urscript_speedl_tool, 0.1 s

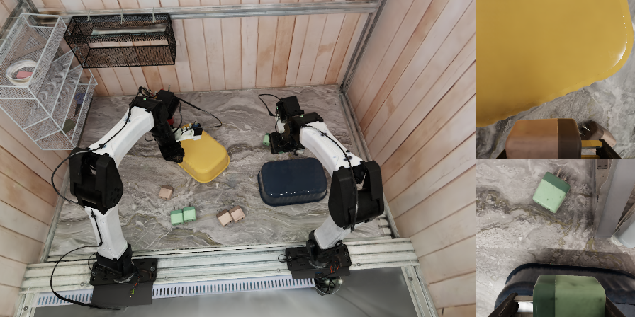R 146 820 551, -8 93 36, 98 1 20, 62. L -221 827 529, 14 99 3, 39 -2 -92, 62. Camera 948, -1 85 52, 100 1 0

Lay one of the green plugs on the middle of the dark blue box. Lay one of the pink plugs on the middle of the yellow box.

speedl(in_tool([-0.080, 0.019, -0.038, -0.02, 0.00, 0.03]), a=5) # right
rq_move(195) # right
speedl(in_tool([0.070, -0.016, 0.003, 0.03, 0.01, -0.27]), a=5) # left
rq_move(196) # left
